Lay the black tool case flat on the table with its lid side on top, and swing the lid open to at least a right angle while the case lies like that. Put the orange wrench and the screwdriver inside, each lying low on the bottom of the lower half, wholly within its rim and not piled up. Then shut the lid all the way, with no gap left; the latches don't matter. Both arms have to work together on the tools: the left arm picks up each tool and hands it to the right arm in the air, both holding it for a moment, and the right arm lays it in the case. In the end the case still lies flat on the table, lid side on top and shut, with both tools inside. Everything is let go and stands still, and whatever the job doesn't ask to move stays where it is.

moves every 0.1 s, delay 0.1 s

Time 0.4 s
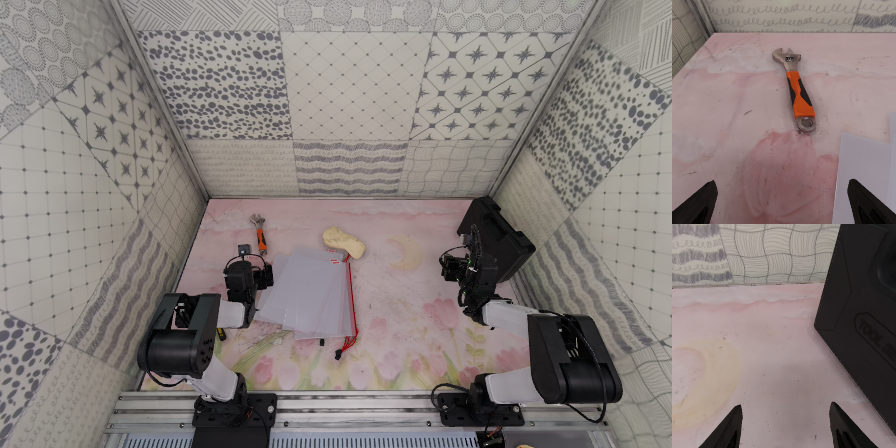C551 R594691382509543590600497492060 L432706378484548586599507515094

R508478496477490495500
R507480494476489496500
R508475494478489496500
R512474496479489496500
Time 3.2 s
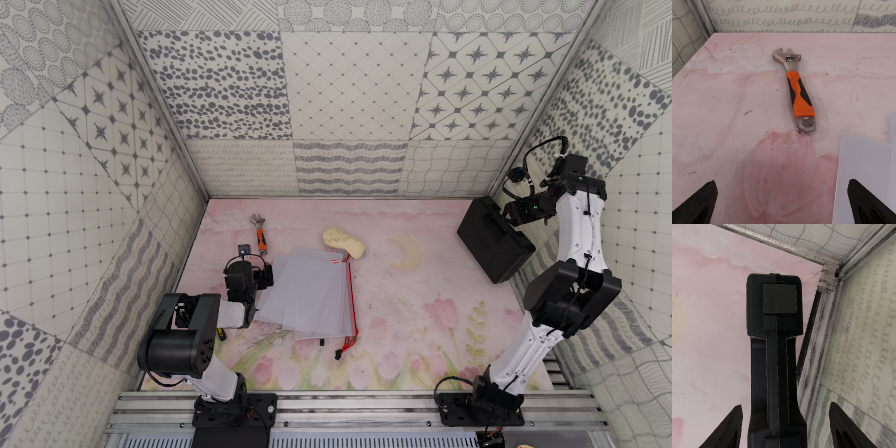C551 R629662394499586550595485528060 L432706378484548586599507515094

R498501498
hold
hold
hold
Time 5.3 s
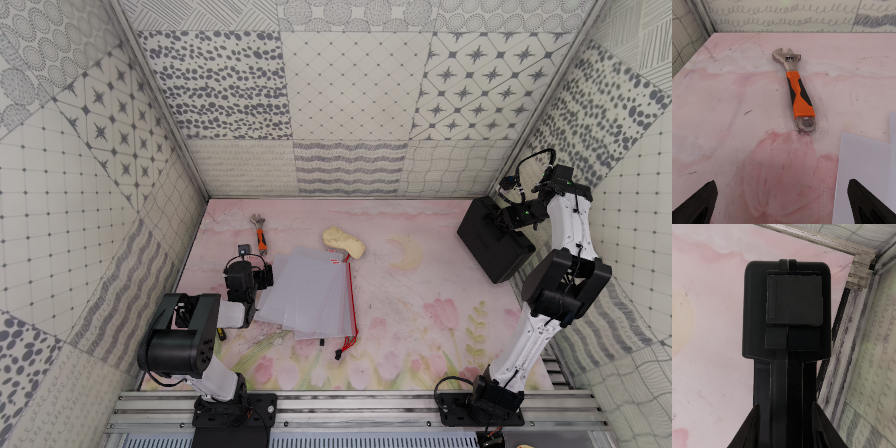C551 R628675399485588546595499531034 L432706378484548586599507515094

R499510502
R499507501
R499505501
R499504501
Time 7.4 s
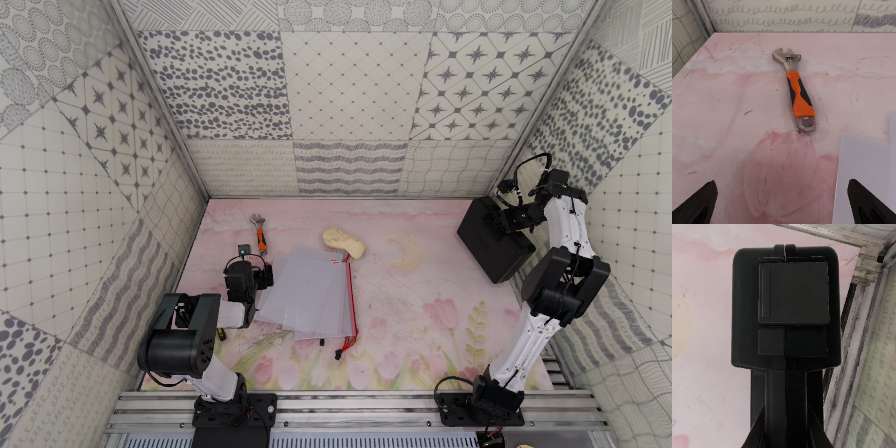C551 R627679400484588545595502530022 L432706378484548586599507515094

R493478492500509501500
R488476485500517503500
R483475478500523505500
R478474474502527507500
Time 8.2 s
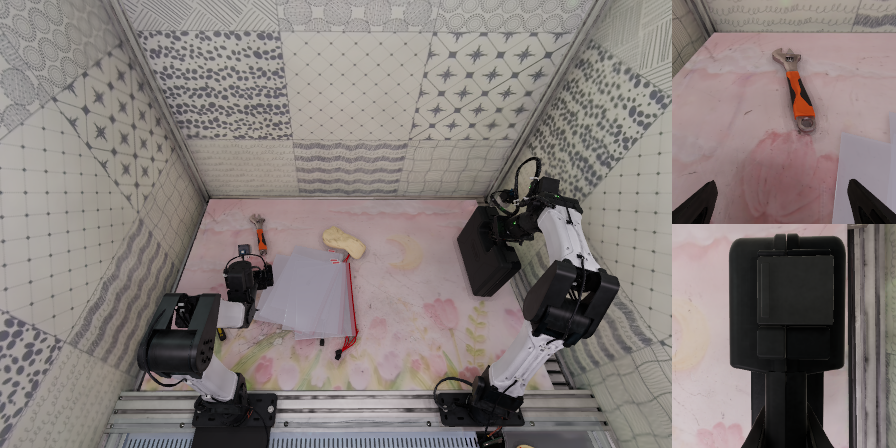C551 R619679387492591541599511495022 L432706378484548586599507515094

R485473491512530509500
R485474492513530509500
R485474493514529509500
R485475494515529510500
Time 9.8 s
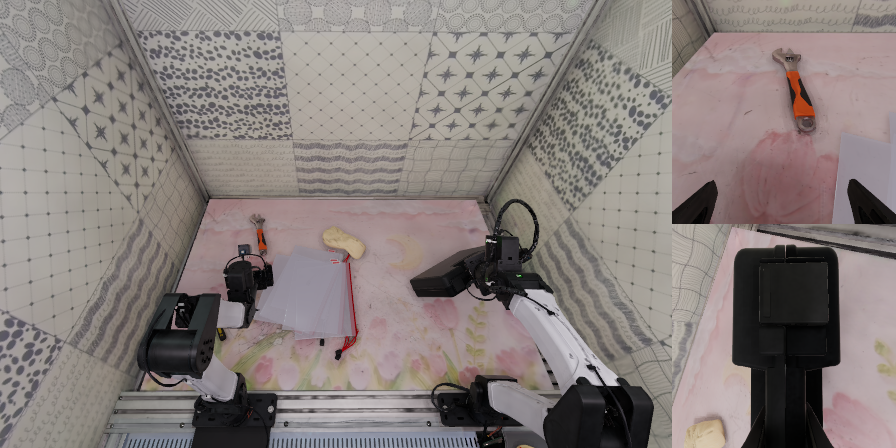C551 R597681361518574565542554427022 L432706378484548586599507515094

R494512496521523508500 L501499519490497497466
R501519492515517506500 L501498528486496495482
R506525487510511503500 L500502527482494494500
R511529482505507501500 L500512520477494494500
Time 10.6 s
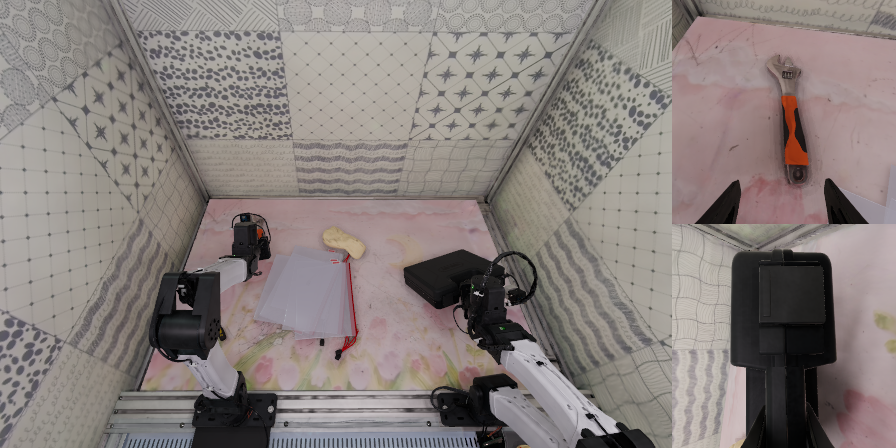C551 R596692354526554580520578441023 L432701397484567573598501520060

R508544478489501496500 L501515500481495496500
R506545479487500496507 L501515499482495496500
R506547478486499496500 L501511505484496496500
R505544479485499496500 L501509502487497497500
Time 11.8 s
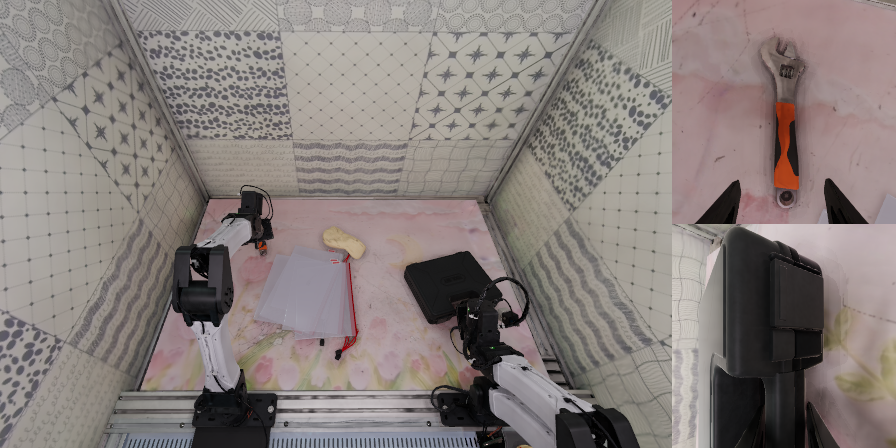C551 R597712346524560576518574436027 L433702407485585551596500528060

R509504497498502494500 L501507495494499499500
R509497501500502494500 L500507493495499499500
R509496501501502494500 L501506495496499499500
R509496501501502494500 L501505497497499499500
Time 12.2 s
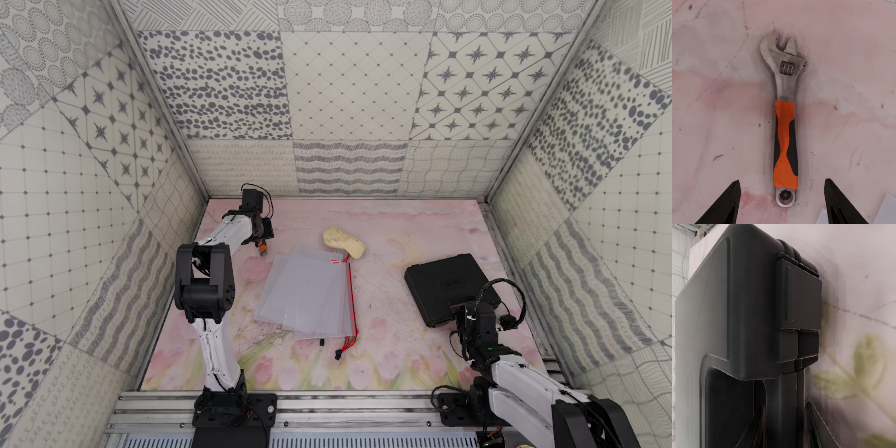C551 R597715344524563574519571432027 L433703407485586548596501529060

R509496501501502494500 L501504497497500499500
R508496501501502495500 L500504498
R507496501501502495500 L500503499
R507496501501502495500
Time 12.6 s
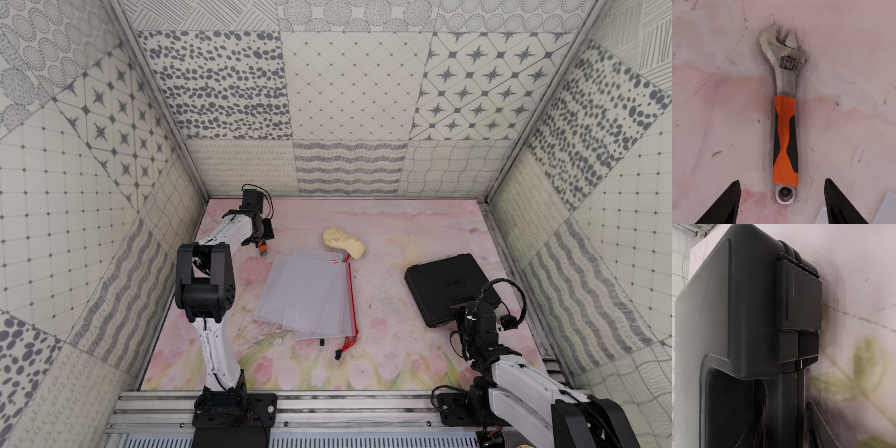C551 R597715344524563574520571432027 L433704406486588546596501529060

R507496501501503496500
R507496501501503496500
R506496501501503496500
R506496501501503496500
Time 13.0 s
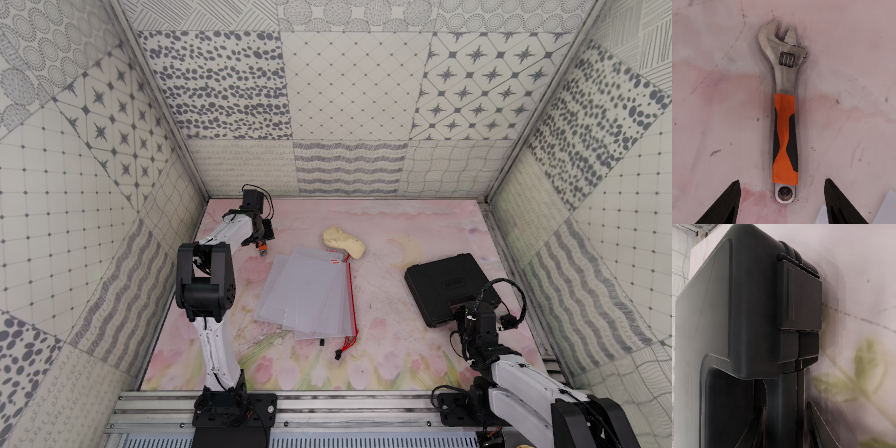C551 R597715344524563574521571433027 L433704406486588545596501529060

R506497500501503497500
R505497500500503498500
R504498499
R503499499
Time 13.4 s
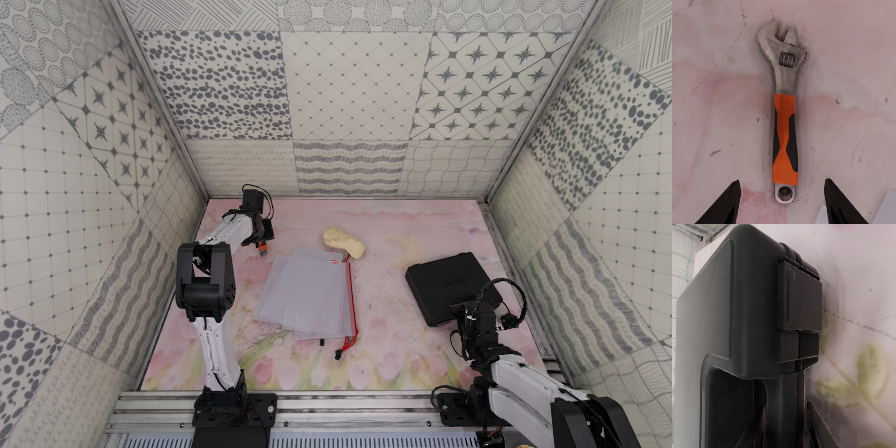C551 R598714344527562574522571433027 L433704406486588545596501529060

hold
hold
hold
R500500500500500501514
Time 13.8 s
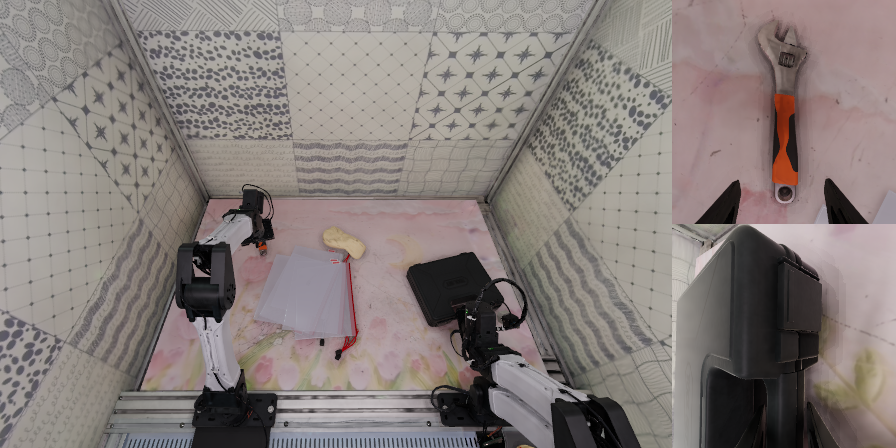C551 R599714344528561574522571433027 L433704406486588545596501529060

R499499501500500501509
R496488494501497503500
R491482486500494507500
R487484482498487504500
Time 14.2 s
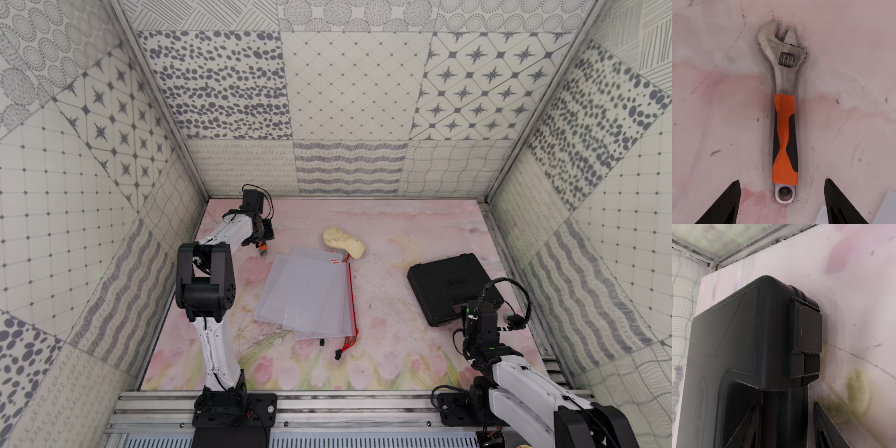C551 R604710343537557573522571433037 L433704406486588545596501529060

R481494483493480500500
R474515483485473495500
R469522486483470493500
R467518490486468493540
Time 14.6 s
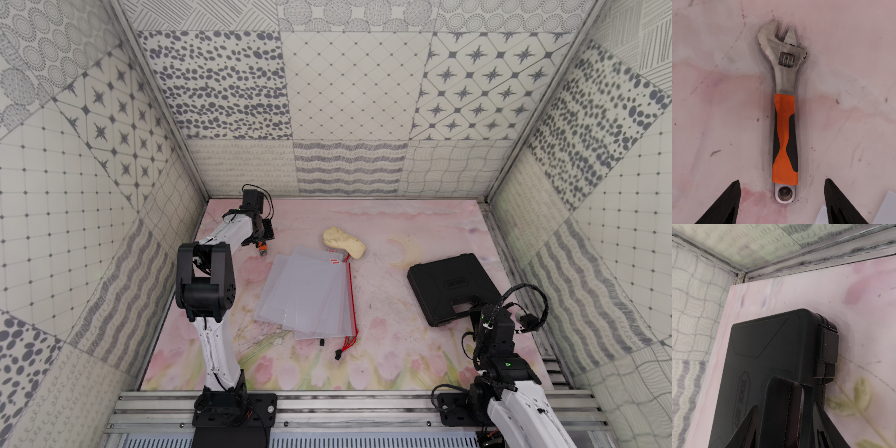C551 R605700340536551578533571438037 L433704406486588545596501529060

R466514493488467493540
R465510495490466493538
R465508496491466493518
R465506496492466493509
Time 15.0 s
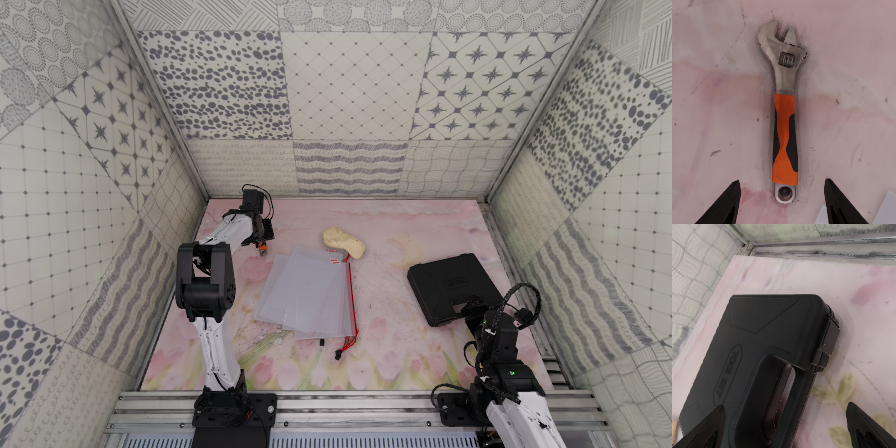C551 R602701337528554579555558441088 L433704406486588545596501529060

R465504496493466493500
R464503496493466493500
R463502496494465493500
R463502496494465494500
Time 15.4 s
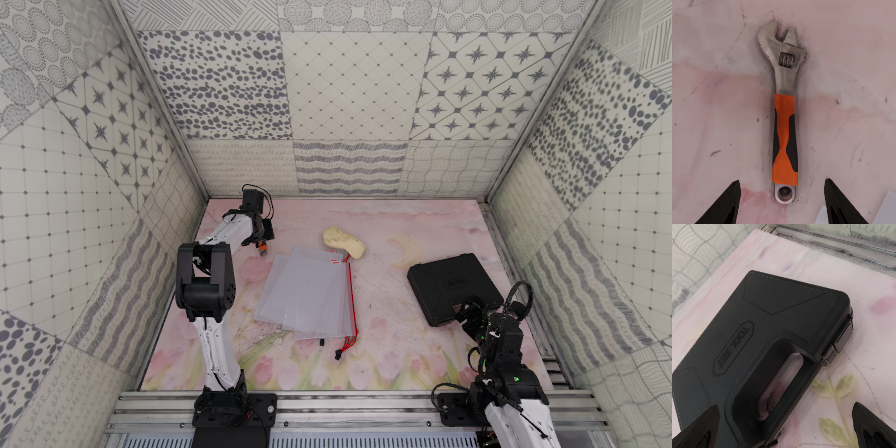C551 R599700336520555581575545451093 L433704406486588545596501529060

R464501496494465494500
R463501495494465494500
R461499495495464494500
R461500495495464494500
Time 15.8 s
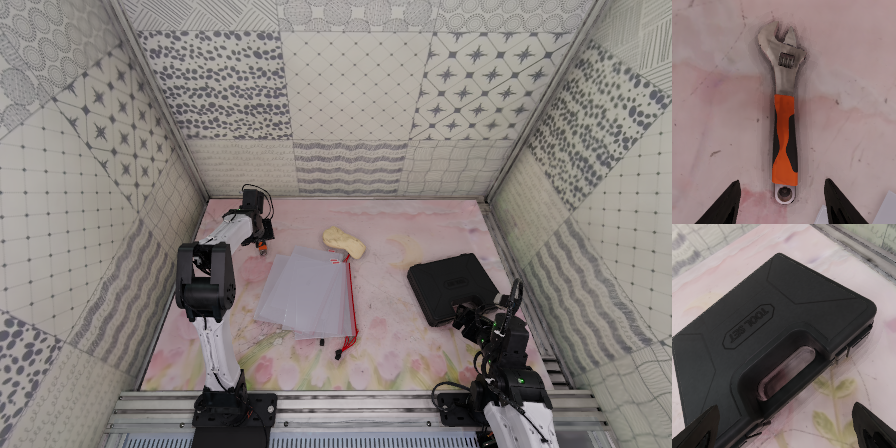C551 R596699334511558581590529467093 L433704406486588545596501529060

R462500494495465494500
R463500494494465495500
R463500493494466495500
R463500493495467496500
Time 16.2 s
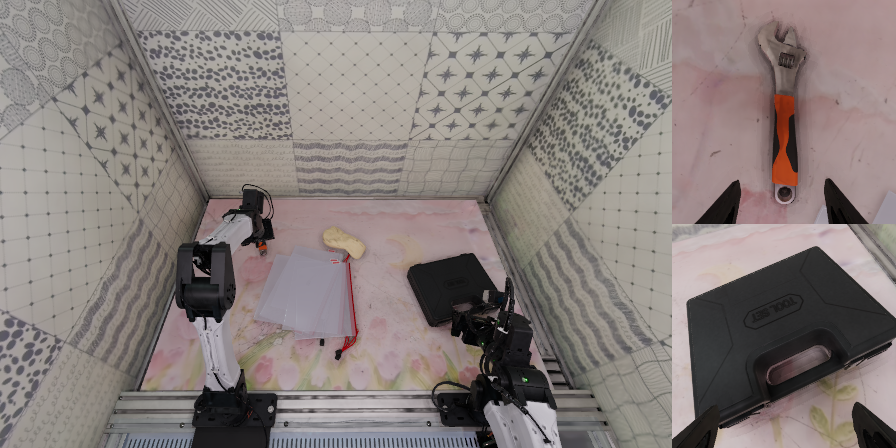C551 R592697333502561579598513487093 L433704406486588545596501529060

R463500493496468497500
R466500493496472500500
R466500493496473501500
R465499493496473501500
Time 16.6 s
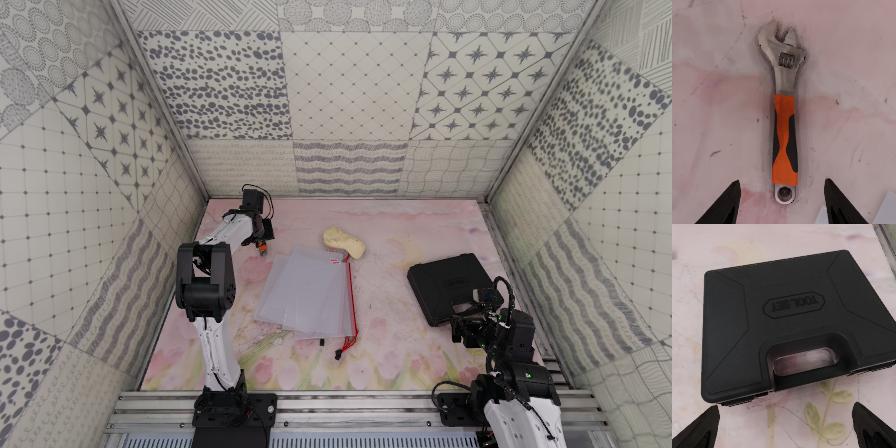C551 R590696332497565576600499505093 L433704406486588545596501529060

R465499493496473502500
R468500494496478505500
R471502495497483508500
R473502495498486510500
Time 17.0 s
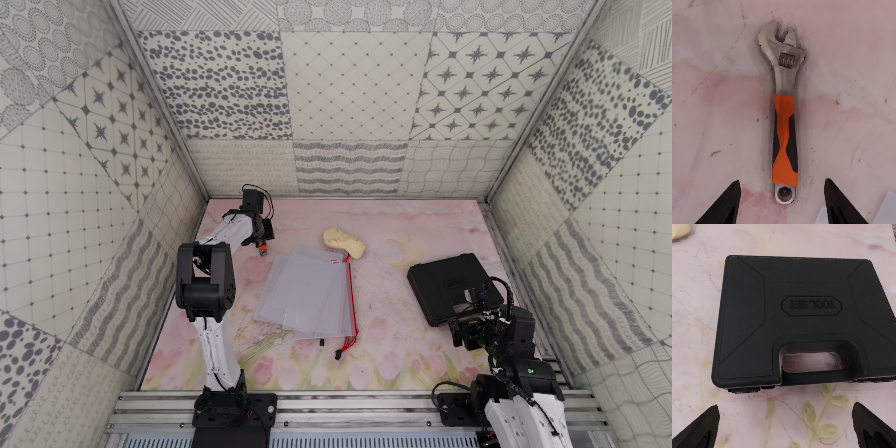C551 R588695331493568573598490519093 L433704406486588545596501529060

R473502496498488512500
R473502496498489512500
R473501496498489513500
R475501497498490512500
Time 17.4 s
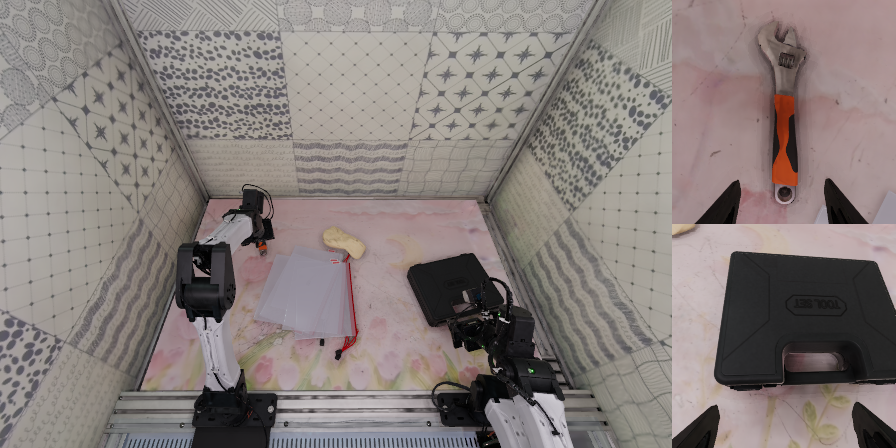C551 R587696331491568572597490522093 L433704406486588545596501529060

R479501497499492511500
R482500498499493510500
R485499498500494508500
R489500498500495506500
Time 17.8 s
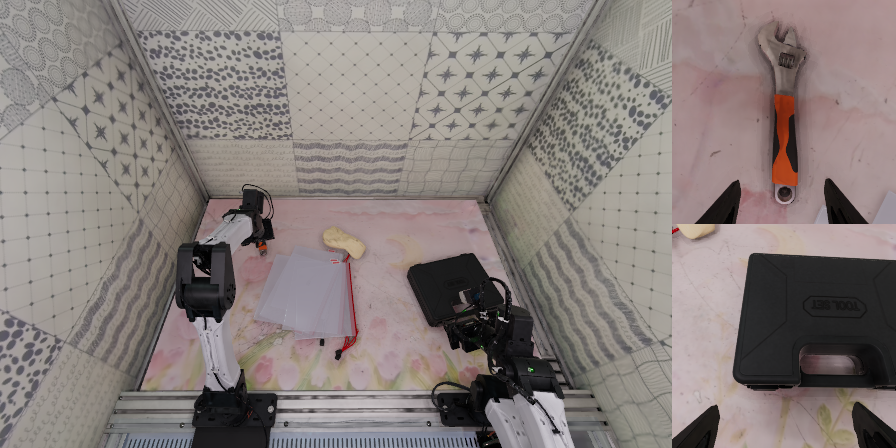C551 R584696330483568571596496527093 L433704406486588545596501529060

R493500499500497504500
R496501499
hold
hold
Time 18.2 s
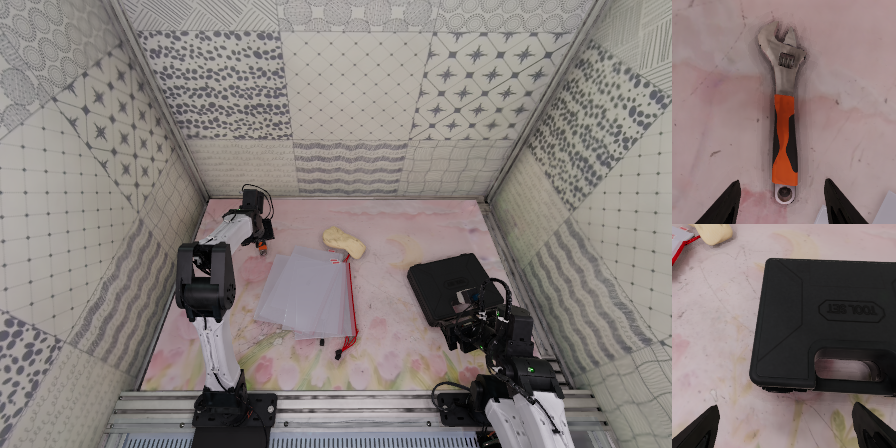C551 R581695330477567570595500531093 L433704406486588545596501529060

R501502500
R501502500
R501502500
R502501500
R502501500
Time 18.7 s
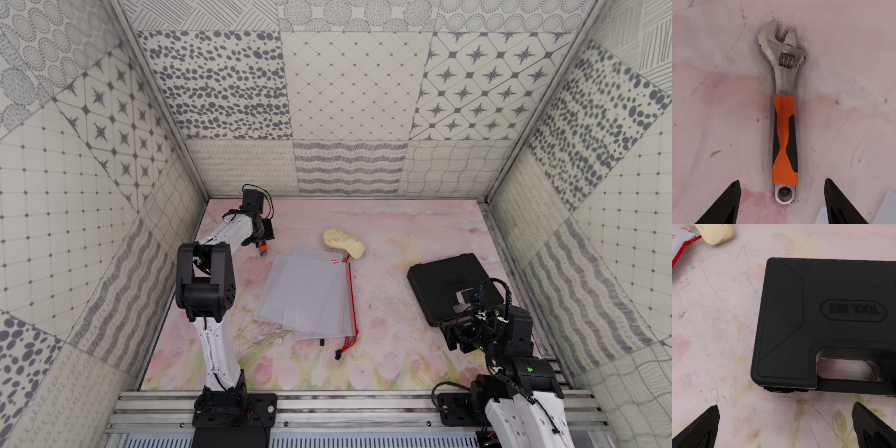C551 R581696330477568570595501531093 L433704406486588545596501529060

hold
hold
hold
hold
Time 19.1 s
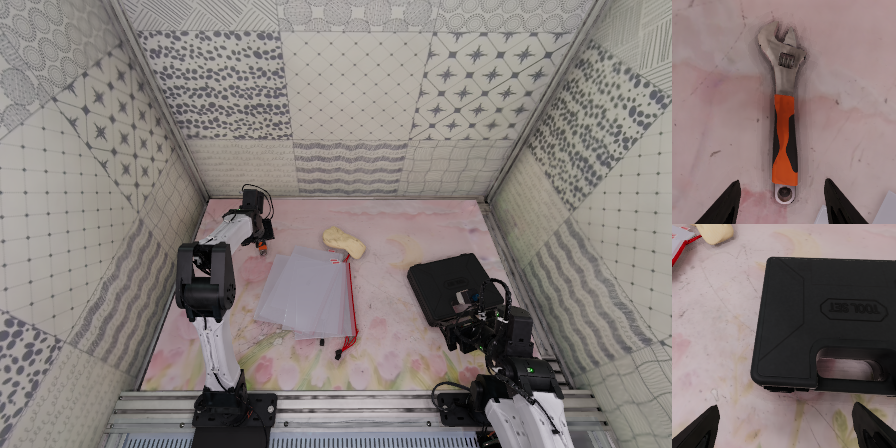C551 R581696330477568570595501531093 L433704406486588545596501529060

R498510506500503499500 L497510510500500500487
R495519511500505499500 L495518518500500500487
R495518511500506500500 L495519518500500500493
R500511515502507500500 L495520514
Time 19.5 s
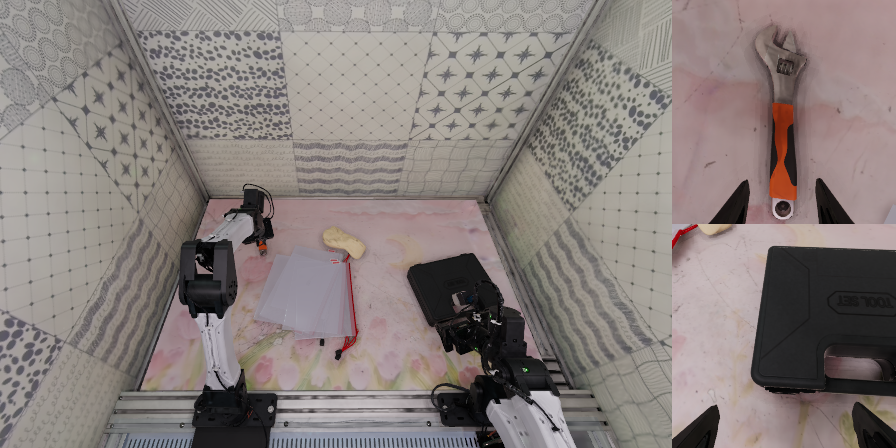C551 R579701330477570568595501531093 L433707409486588545596501529048

R503504519504508500500 L496515512
R501504519504505500500 L497512514
R499503515504503500500 L498510512
R499500514504502501495 L499510507
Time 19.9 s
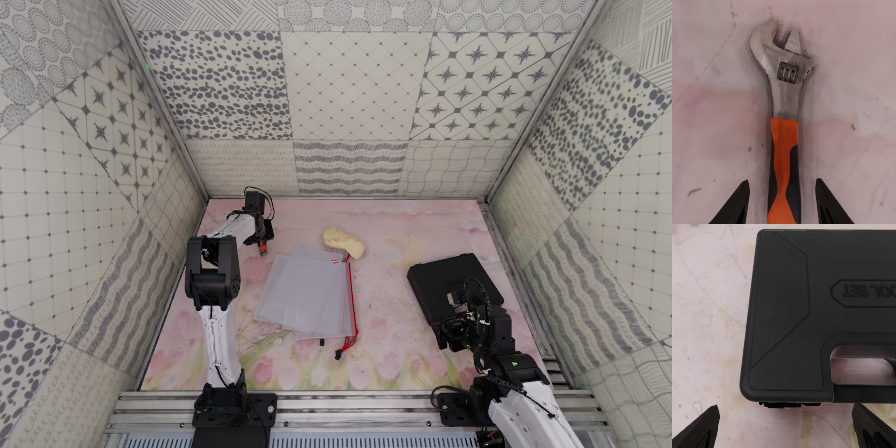C551 R579706333481571568596500527093 L432713413485588545595501530048

R499498513505502501495 L499509504
R498500512503501501495 L499509502
R498501511503501501495 L499510501
R497501511503500500495 L499513499
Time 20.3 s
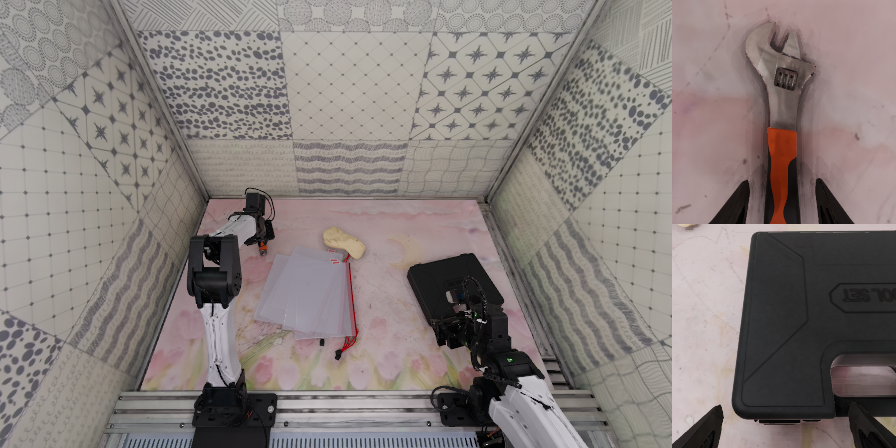C551 R579707335482570569597500525087 L431715415485588546596500530048

R497501511503500500500 L500516497
R497499509 L500516495
R498497508 L500514494
R498497505 L500511494
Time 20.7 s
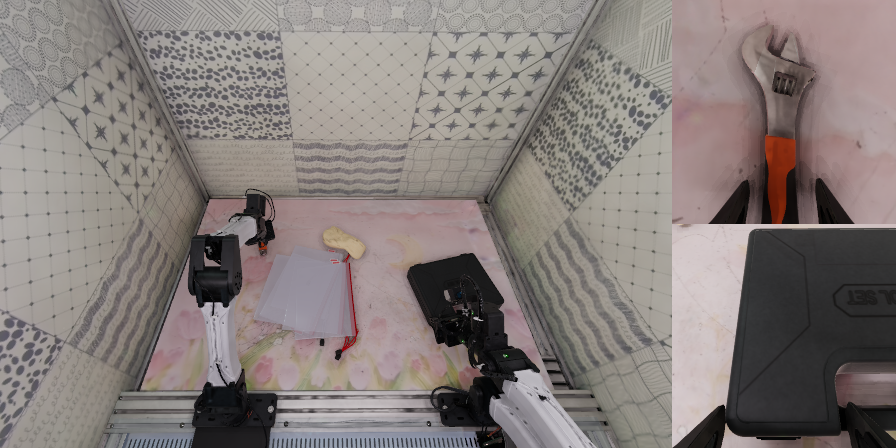C551 R578708337482569570597500525083 L431717416485587547596500530048

R498497504 L500509494
R498499503 L500509494
R499498503 L500509493
R499499502 L499508494
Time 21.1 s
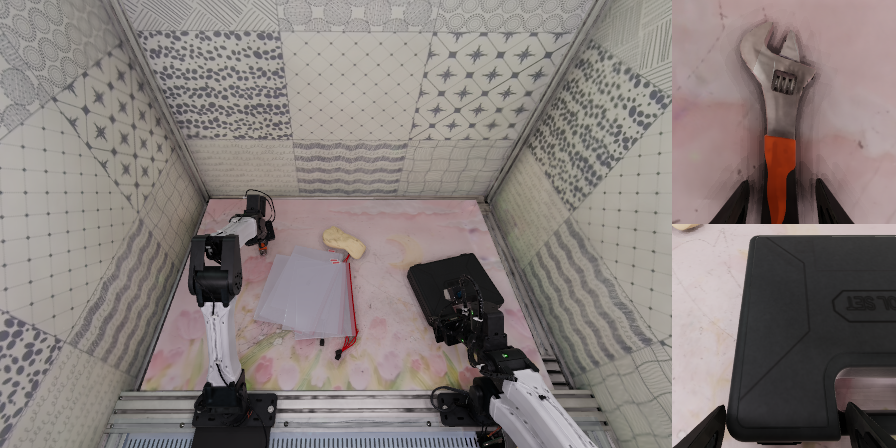C551 R578708338482568571597500525083 L431718416486587547596500529048

L499505496
L499503498
L499503497
L500503497
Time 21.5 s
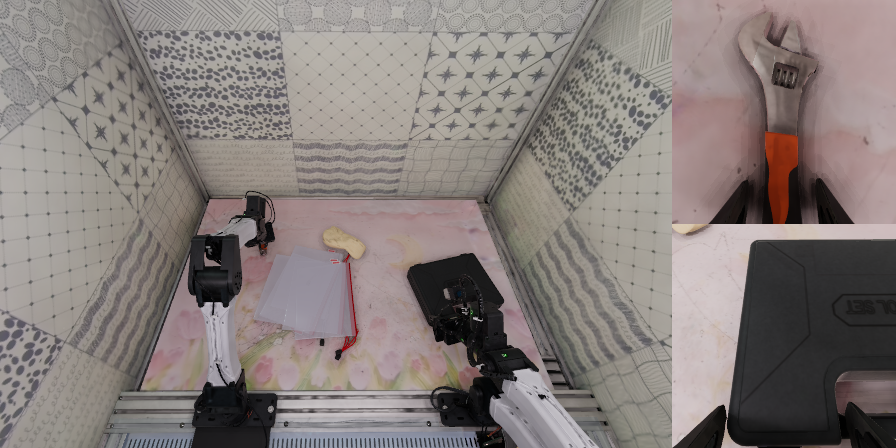C551 R578708338482568571597500525083 L431719415486587546596500528047

L500503497
L500503497
L500503497
L500503497
L500503497
L500503497
L500502497
R500500500500500500495 L500502497499500500460
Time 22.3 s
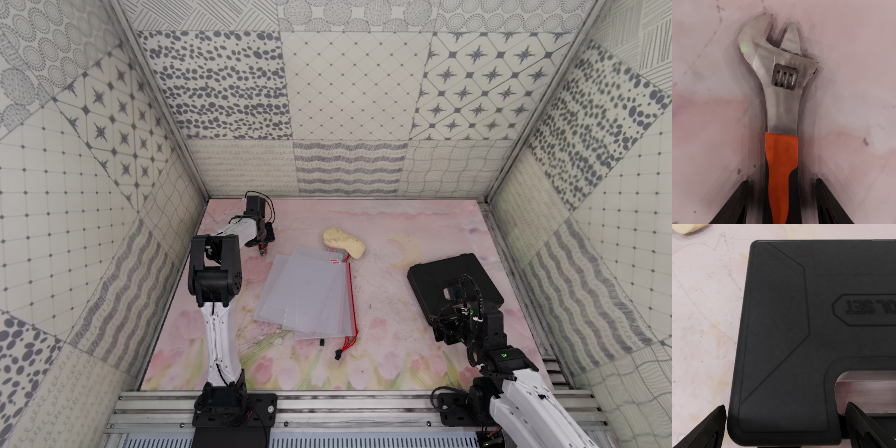C551 R578708338482568571597500525083 L431719415486587547596500528047

R500500500500500500495 L500502497499500500460
R500500500500500500495 L502501497499500499472
R500500500500500500495 L504501497499500499475
R500500500500500500495 L504501497499500499474
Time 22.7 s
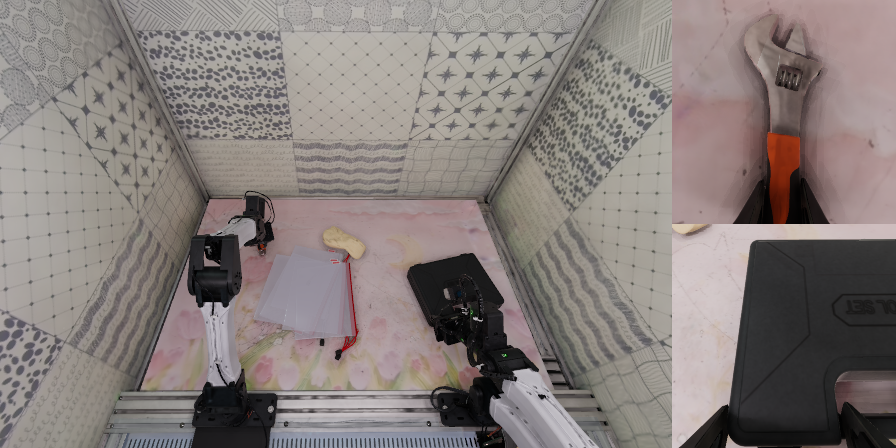C551 R578708338482568571597500525077 L430719415485587547596501529026

R500500500500500500495 L503501497499500499474
R500500500500500500495 L503501497
R500500500500500500495 L503501497
R500491501497500499509 L503486496
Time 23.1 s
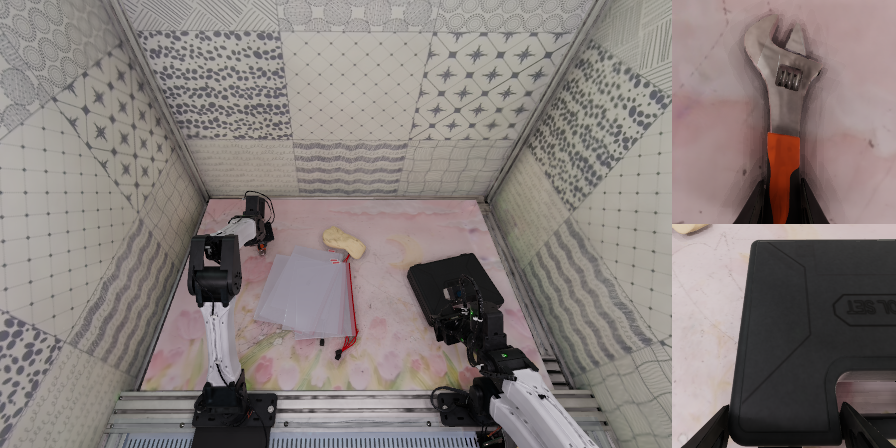C551 R578708338482568571597500525076 L430719415485587547596501529026

R500482502494500499500 L503472495
R500473504492500498500 L506458493500501498490
R499466506492500498500 L508445491500501496490
R498465508493500498500 L516438490504502491490
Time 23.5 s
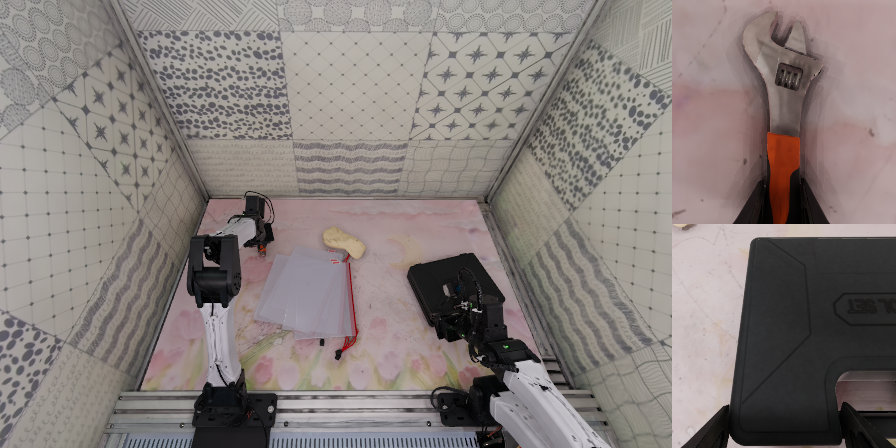C551 R578704338483573566597500525076 L431718412486590542596501528026

R498465509493500498500 L523432491509502486490
R498466510493500498500 L529431493514501481490
R497466512494500499500 L533432493517501478490
R497466514494500499500 L536435495519501476490
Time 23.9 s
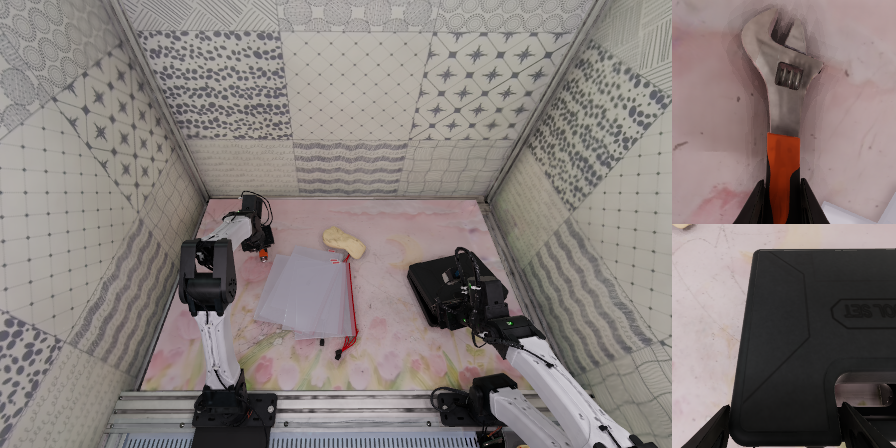C551 R577697341485581557597500525076 L437712401499593536596491527026

R496466515495501499500 L538437497520501475490
R496467517495501499500 L539437500521502474490
R496468518496501499500 L539435503522502474490
R496470518495500499500 L540434503522503473490
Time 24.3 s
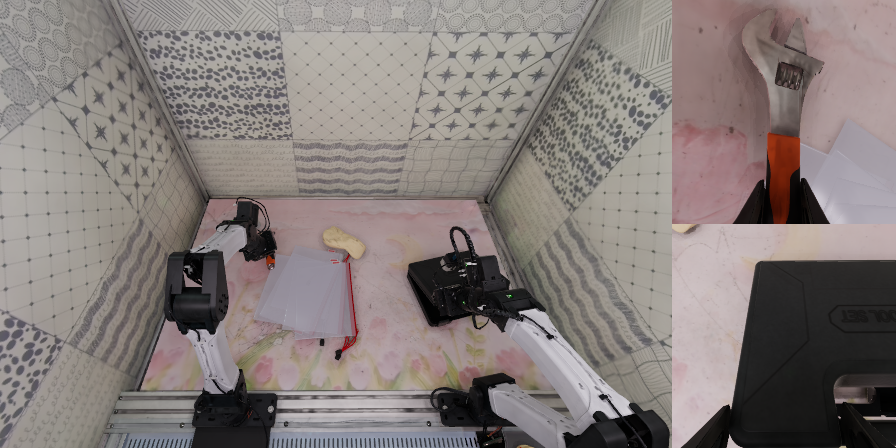C551 R576689345487586549597501525076 L446707391519591537591469529026

R496471518495500499500 L541434502522503472490
R495472519495500498500 L542436501521504471490
R495474519495500498500 L543437499520505471490
R495475520495500498500 L543437499519506470490
